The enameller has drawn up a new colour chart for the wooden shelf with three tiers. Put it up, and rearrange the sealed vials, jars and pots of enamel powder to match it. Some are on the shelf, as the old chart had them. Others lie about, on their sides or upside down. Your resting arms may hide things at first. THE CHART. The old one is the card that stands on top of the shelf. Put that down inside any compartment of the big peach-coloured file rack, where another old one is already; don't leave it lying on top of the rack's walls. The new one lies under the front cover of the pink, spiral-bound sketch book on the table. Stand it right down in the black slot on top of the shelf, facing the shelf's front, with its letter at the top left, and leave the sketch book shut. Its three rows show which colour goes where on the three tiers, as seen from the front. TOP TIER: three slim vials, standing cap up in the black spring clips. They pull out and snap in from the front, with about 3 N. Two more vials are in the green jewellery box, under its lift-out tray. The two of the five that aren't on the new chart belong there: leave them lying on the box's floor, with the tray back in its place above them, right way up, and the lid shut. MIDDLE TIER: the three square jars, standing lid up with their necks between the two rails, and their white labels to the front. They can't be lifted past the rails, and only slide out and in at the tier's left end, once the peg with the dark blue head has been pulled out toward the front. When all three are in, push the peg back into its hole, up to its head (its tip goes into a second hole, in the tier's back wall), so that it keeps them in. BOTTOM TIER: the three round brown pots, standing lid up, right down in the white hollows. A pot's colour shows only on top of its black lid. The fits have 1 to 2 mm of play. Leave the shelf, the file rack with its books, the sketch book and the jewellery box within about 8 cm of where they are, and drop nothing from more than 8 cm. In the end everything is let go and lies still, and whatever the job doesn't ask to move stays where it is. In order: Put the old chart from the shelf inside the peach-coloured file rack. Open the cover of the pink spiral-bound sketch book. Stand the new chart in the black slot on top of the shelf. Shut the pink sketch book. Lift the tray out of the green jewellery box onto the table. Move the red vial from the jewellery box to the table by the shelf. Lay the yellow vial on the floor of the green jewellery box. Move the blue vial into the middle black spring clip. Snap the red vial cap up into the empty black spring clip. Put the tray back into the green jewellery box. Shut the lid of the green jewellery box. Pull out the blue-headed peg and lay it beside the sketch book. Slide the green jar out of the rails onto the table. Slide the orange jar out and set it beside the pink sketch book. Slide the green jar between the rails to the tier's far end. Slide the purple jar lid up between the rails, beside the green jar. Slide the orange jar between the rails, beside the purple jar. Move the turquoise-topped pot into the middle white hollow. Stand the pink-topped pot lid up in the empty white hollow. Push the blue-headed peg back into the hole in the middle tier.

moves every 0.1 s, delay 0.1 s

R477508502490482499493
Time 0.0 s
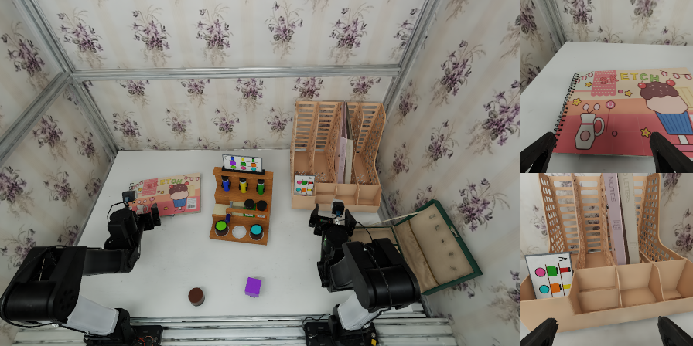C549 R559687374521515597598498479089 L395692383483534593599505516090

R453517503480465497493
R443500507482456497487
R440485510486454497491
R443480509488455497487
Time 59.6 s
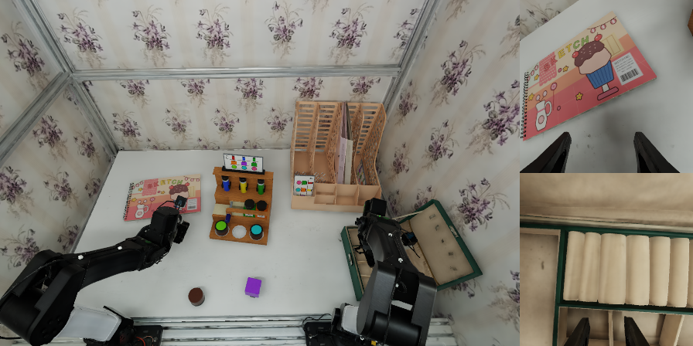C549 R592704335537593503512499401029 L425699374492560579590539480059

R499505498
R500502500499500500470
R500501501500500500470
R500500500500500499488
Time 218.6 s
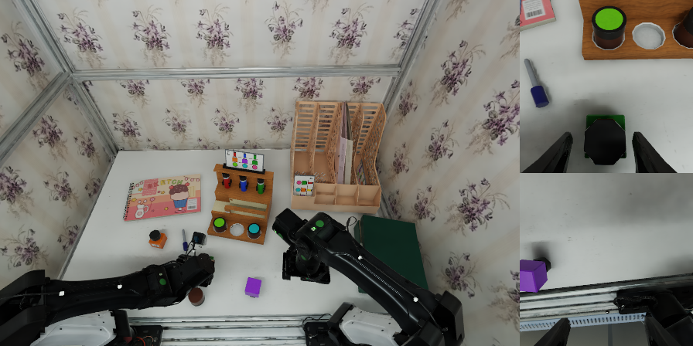C549 R526683314499600495600501491065 L454703338517571568597500476038

L501498501500500499462
L501498501500500499467
L501498501500500499467
L501498500500500500467
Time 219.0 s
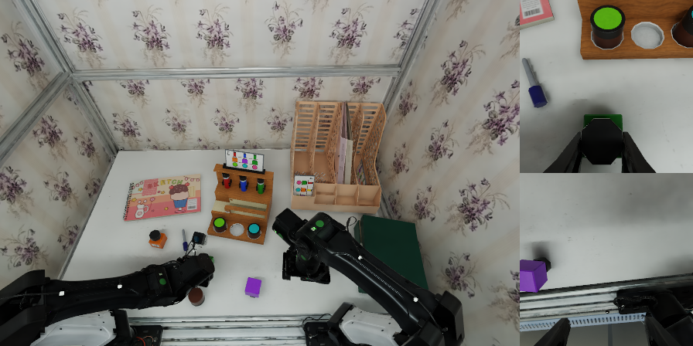C549 R526683314499600495600501491065 L454703338517572568597500476034

hold
hold
hold
hold
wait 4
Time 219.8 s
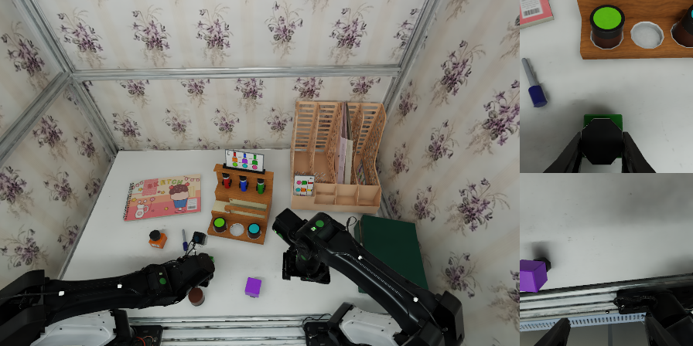C549 R526683314499600495600501491065 L454703338517572567597500476034

hold
L493497496498500504490
L486495492496501509490
L493478494495507508490
L501463497496513505490
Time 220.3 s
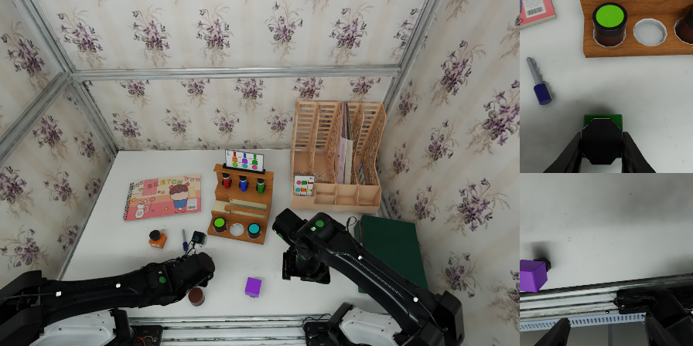C549 R526683314499600495600501491065 L453702338514574566597503476034

L502449518498515500490
L497445537500515497490
L495453557502512497490
L501461565503511497490
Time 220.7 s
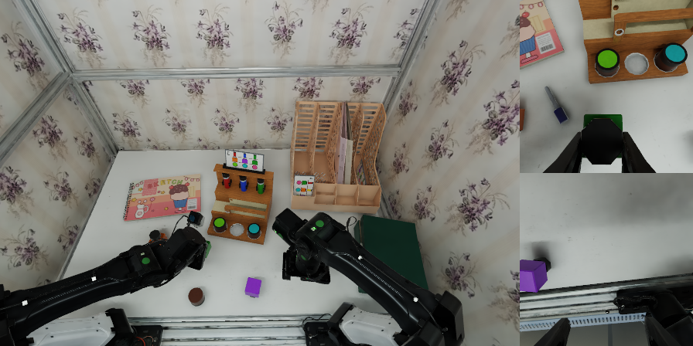C549 R526683314499600495600501491065 L453684347522573565595499469034

L512479569502512499490
L520491571501511499490
L524493575503509497490
L525488579506507495490
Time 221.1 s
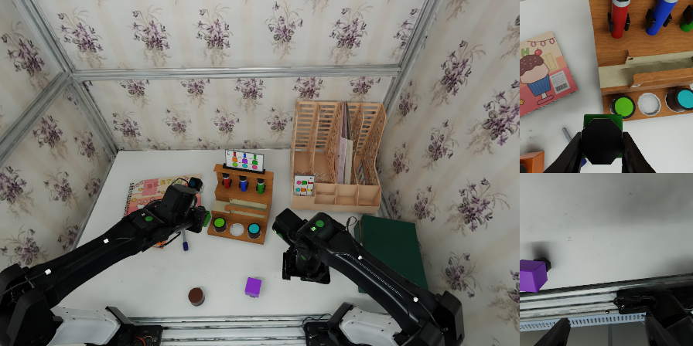C549 R526683314499600495600501491065 L453679370523574563594499466034

L523499563507505495490
L520514544506504496490
L515527517502504498490
L512531504499503499490
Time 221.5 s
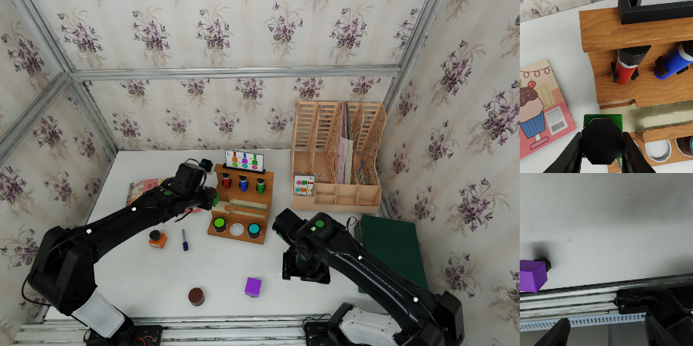C549 R526683314499600495600501491065 L458683388526573564593499464034

L508521500
L506512500
L506506501501502498490
L507505501502502498490
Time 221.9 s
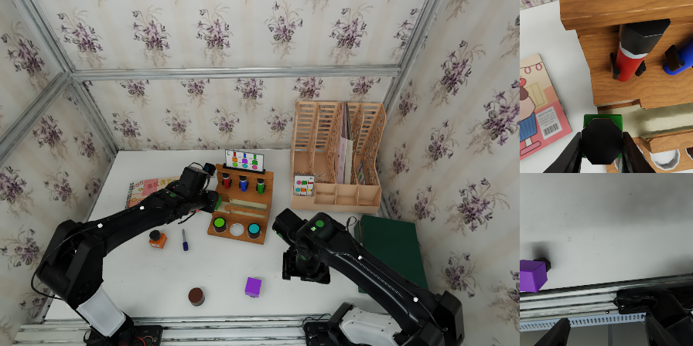C549 R526683314499600495600501491065 L458687388525574563593499464034

L506506500501502498490
L506506500501502498490
L505506499
L504504500
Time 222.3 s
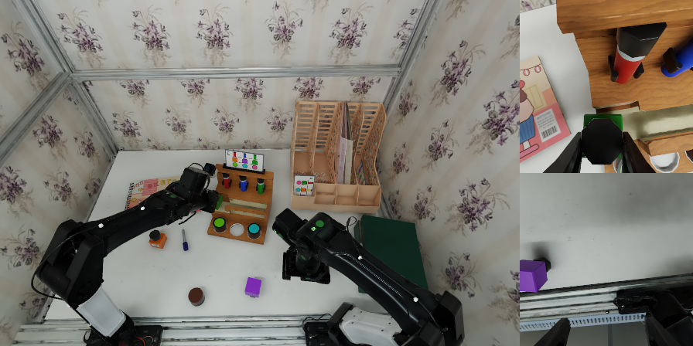C549 R526683314499600495600501491065 L459687388526572564593498463034

L503502500
hold
hold
hold
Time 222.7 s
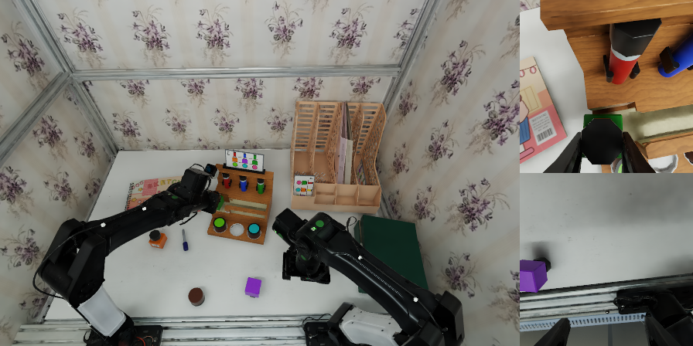C549 R526683314499600495600501491065 L460688389528572564593498463034

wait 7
L501502499501500500490
L504504499502500500490
L506506498
L508505498
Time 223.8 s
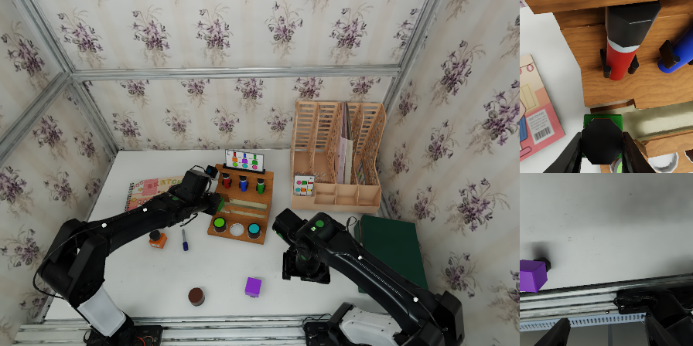C549 R526683314499600495600501491065 L461689387528572563592498462034

L508503499501499500490
L508504497
L509504497
L512504498
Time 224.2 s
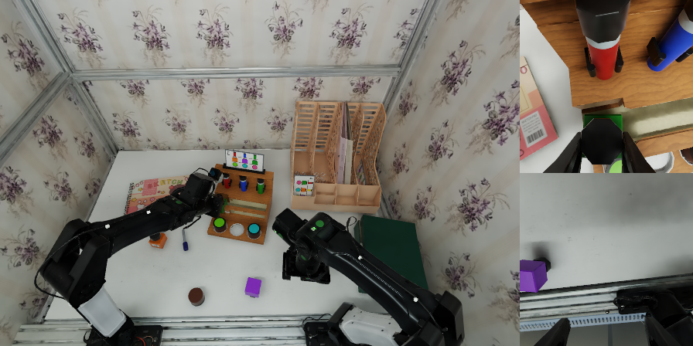C549 R526683314499600495600501491065 L464690386529571564592499460034

L508503502498497500490
L504503506498495500490
L501503505498491500490
L502503502498488500490
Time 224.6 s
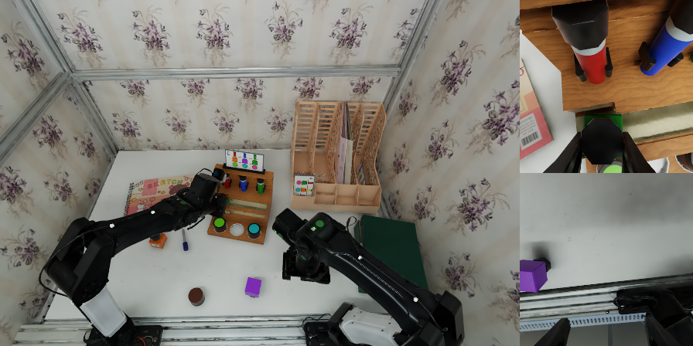C549 R526683314499600495600501491065 L466690387527570566593499463034

L503503498498486500490
L504503496497485500490
L508502495498488500490
L512500495498491500490
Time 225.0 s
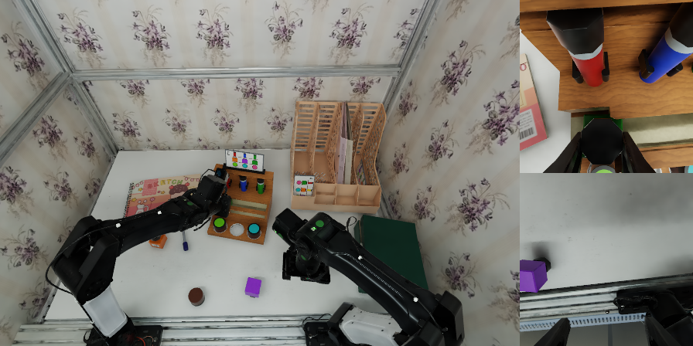C549 R526683314499600495600501491065 L468690387521570568596499471034

L507500496498494500490
L503500498498495500490
L498501499498496500490
L497501499498497501490
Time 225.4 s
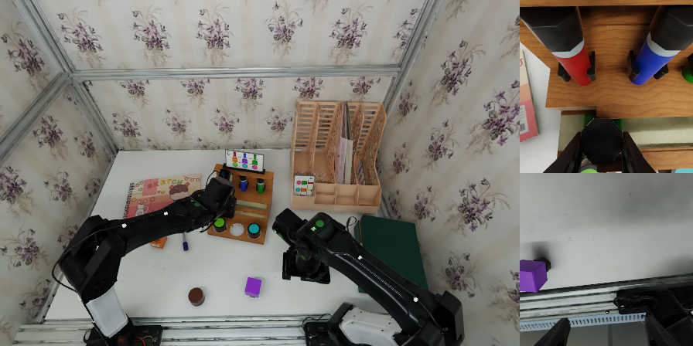C549 R526683314499600495600501491065 L471690386519570569597498475034

L497501499498497501490
L498501499498497501490
L498501499
L498501499
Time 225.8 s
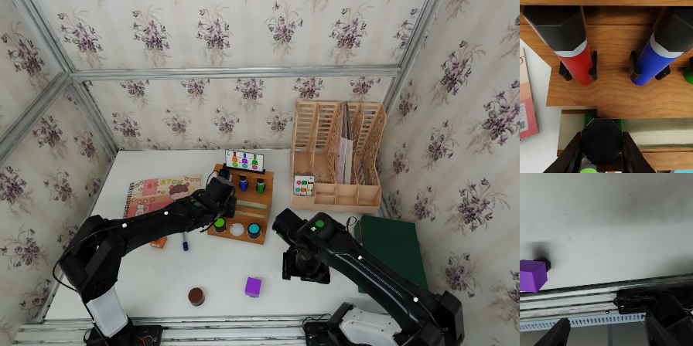C549 R526683314499600495600501491065 L471690386518571569597498477034

L498501499
L498500499
L498501500
hold
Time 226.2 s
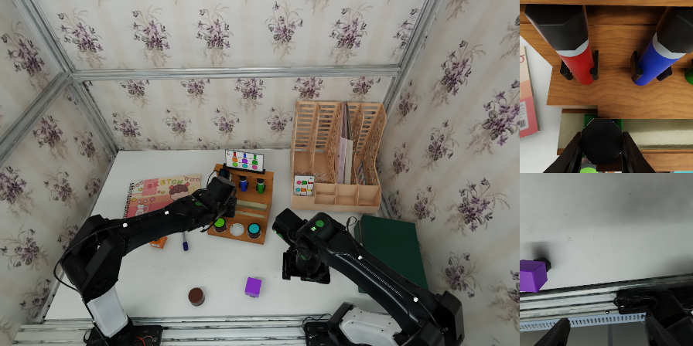C549 R526683314499600495600501491065 L471690386517571569598498478034

hold
L500501499
L502501498
L505501498
L507501497
L510501497
L513500496
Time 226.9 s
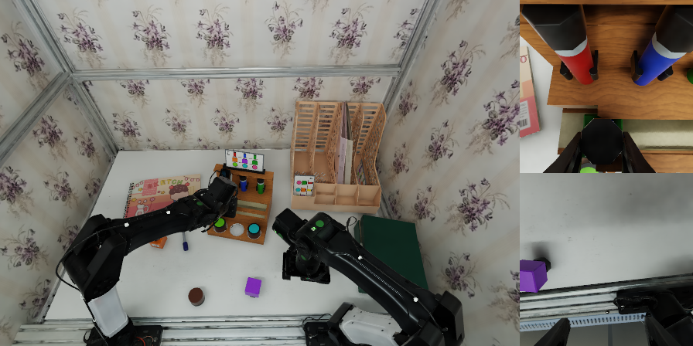C549 R526683314499600495600501491065 L471690386514571569598500479034

L512500497
L511500497500502498490
L509500497500502498514
L508501497499502497505
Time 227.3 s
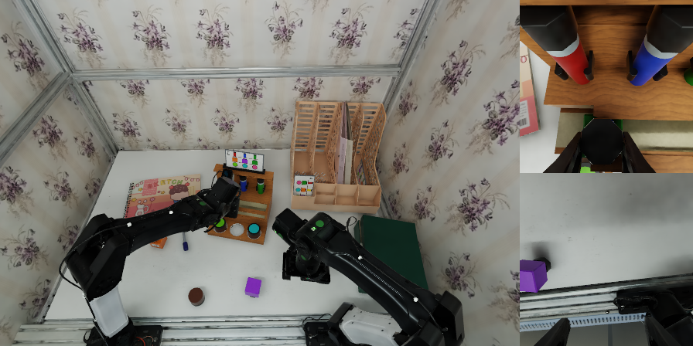C549 R526683314499600495600501491065 L472690385513571569598501480034

L508500497499502497500
L506499500500502497500
L505499502501501497500
L505499502501501497500
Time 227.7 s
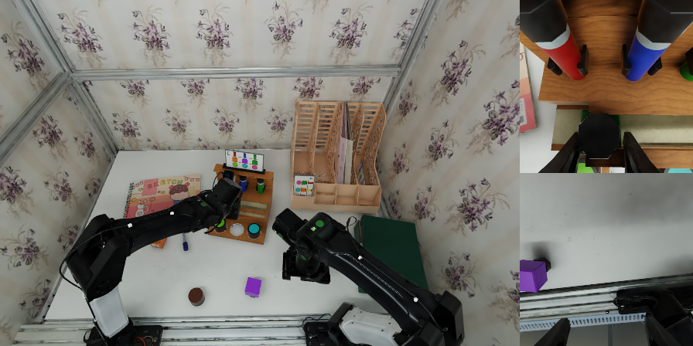C549 R526683314499600495600501491065 L473690384514572568598501479039

L504498502
L503499502
L501499502
L502502502500499500500
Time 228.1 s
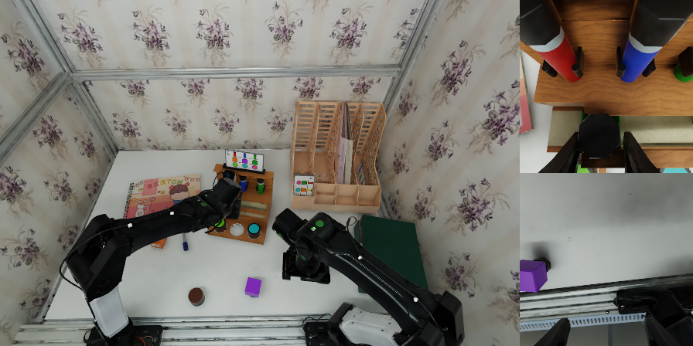C549 R526683314499600495600501491065 L475690384517571568597499478039

L505505501
L508506500499498502500
L511504499
L516503496
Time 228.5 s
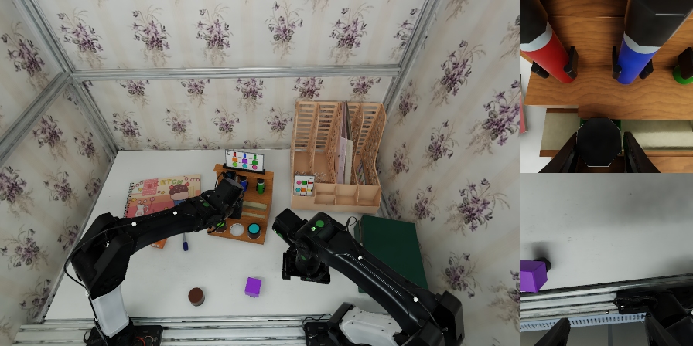C549 R526683314499600495600501491065 L477691385516571568598498478039

L519503494499498503500
L521503493499498503500
L521503492499498503500
L519502491499497504500
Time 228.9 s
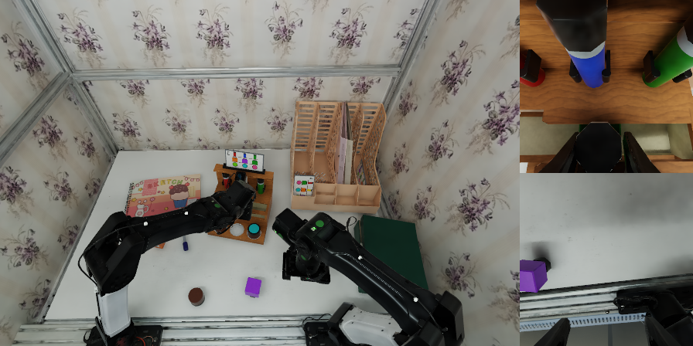C549 R526683314499600495600501491065 L486691384518571568597497477039

L518503492499497504500
L519503492499498504500
L517502493499498504500
L512502494499498504500
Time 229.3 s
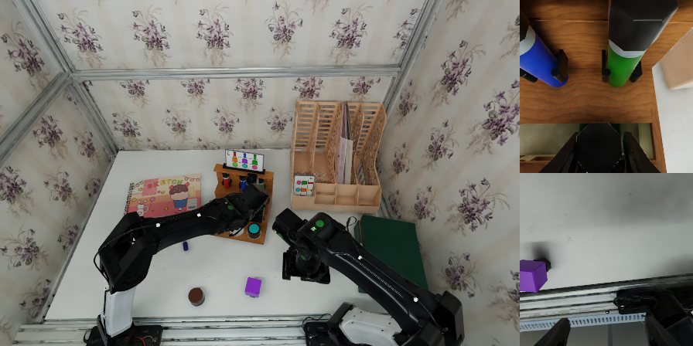C549 R526683314499600495600501491065 L495691382519571568597497477039

L508502495499498505500
L503503496499498505500
L502503497500497505500
L505502496500498504500
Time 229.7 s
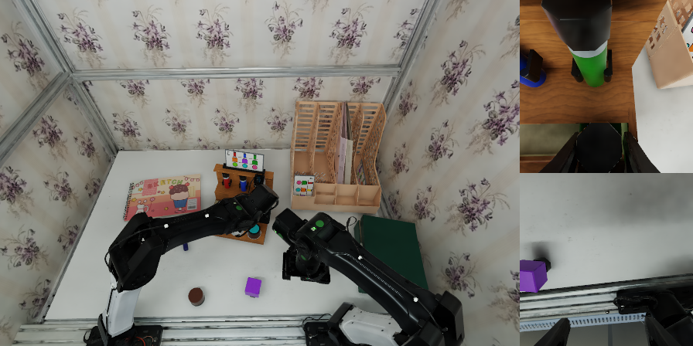C549 R526683314499600495600501491065 L499691381517571568597498478039

L510501496
L509501495
L509502495
L509502495
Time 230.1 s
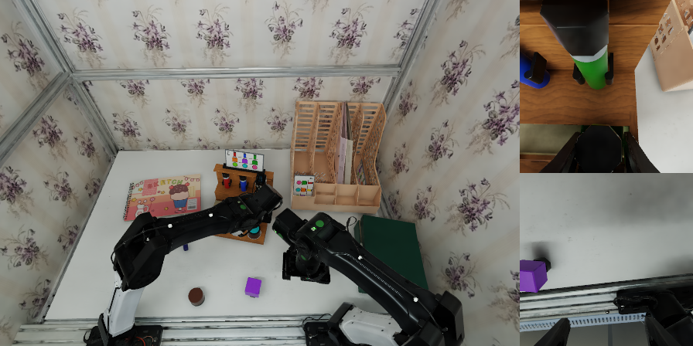C549 R526683314499600495600501491065 L499691381513571569598501480038

L509502494
L509502494
L509502494499503499500
L508502495499503499500
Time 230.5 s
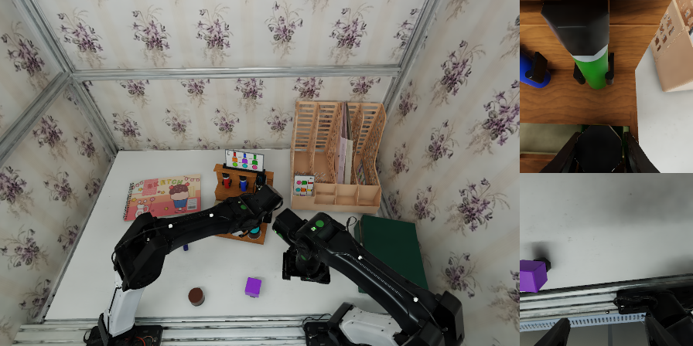C549 R526683314499600495600501491065 L499691381512571570598502481038

L508502495499503499500
L508502495499503499500
L508502495499503499500
L507502496499503498500
L507502496499503498500
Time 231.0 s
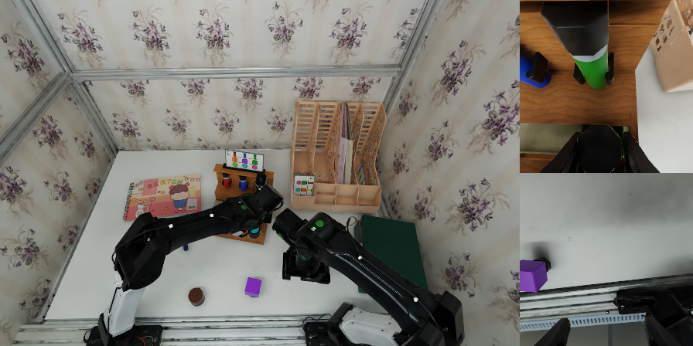C549 R526683314499600495600501491065 L499691381512571570598502481038

L507502496499502498500
L507502496
L507502496
L507502496
L507502496
L507502496
L507502496499502498500
L507502496
L507502496
L504499494498503498500
L502496492497504497500
L497494489496504498500
L492491487496503498500
L489481479496503498500
L486472473497502499500
L469463474498498499506
L451458479500494500506
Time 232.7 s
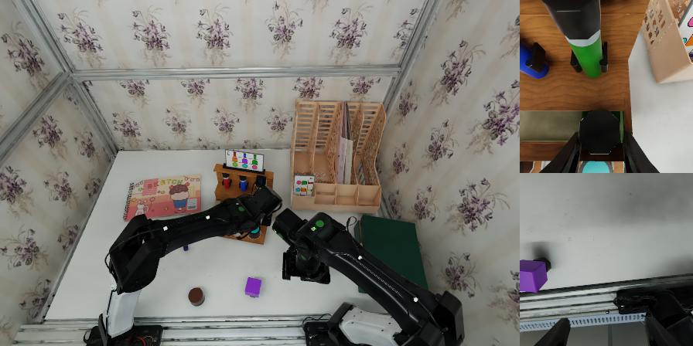C549 R526683314499600495600501491065 L501689374519573565597498475040

R497500500500502501500 L423457494502486501500
R494500500499505503500 L401460510504479503500
R474503502495507505500 L391471525504475504500
R455505504491509506500 L390480533504473505500
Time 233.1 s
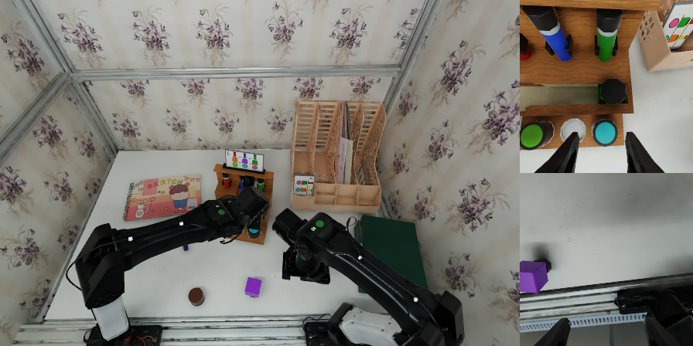C549 R526683314498600495599501489065 L489679369521573566597492478043

R438508506486509506500 L399494544504472505500
R431509506483510505500 L409504551503473505500
R430508508484510506500 L422510547502476506500
R432508509486509506500 L432514540501478508500
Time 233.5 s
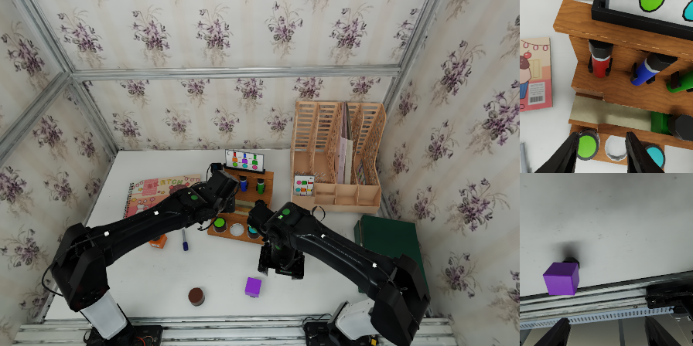C549 R509686318495598483599502483065 L467677382508572569600491498043

R446513506490507505500 L448511525500484508500
R460519502493505504500 L459501515501487507500
R483523492493503501500 L465490510504489506500
R496525486493502498500 L466487510504490506500
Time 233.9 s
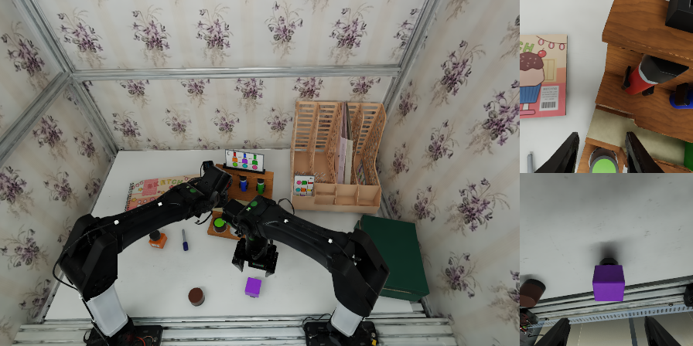C549 R492691321491597476597504478065 L461684388501574567600494506043

R503520486494501497500 L465488509504490506500
R503514489495501497500 L465488508504490506500
R501508493496501499500 L468488507504490506500
R501507494496501499500 L475489504503492506500
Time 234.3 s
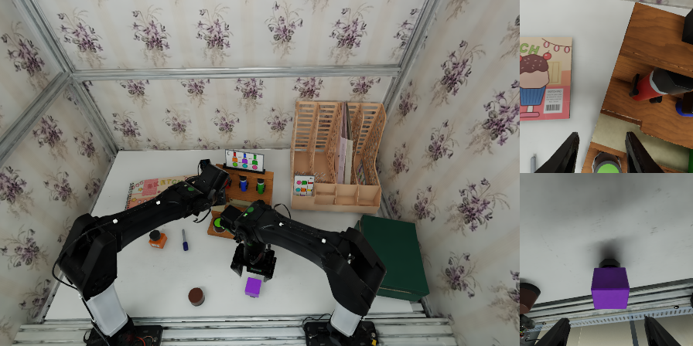C549 R492695319492596475597503477065 L456684390497574568599495510043

R502507494496501498500 L483490500503495505500
R502506494496501498500 L490490499502497503500
R502506494496500498500 L494492500
R502504495497500499500 L497497500
